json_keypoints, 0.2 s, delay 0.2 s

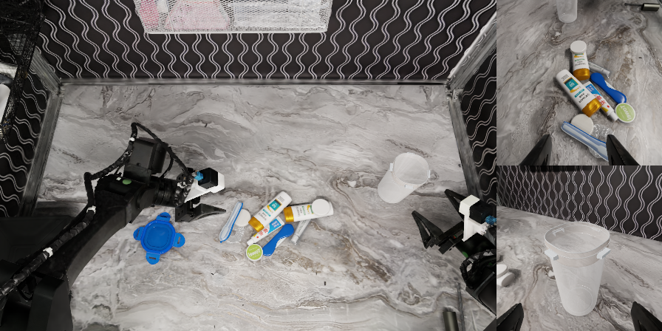R 346 -409 115, 84 52 -15, 53 -85 -3, 92. L 350 61 130, 5 -84 -54, -100 -8 2, 49. Camera 79 -23 911, 41 2 -91, 1 -100 -2
{"right": {"points": [245.7, -472.0, 133.6, 316.9, -361.6, 116.7, 375.8, -456.8, 113.9]}, "left": {"points": [343.5, 162.0, 194.7, 315.6, 58.3, 131.0, 384.6, 63.5, 129.8]}}

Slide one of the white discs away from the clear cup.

{"right": {"points": [243.5, -471.8, 140.2, 314.4, -361.1, 122.8, 374.0, -457.3, 121.2]}, "left": {"points": [343.6, 161.9, 194.8, 315.6, 58.2, 131.0, 384.7, 63.5, 129.8]}}
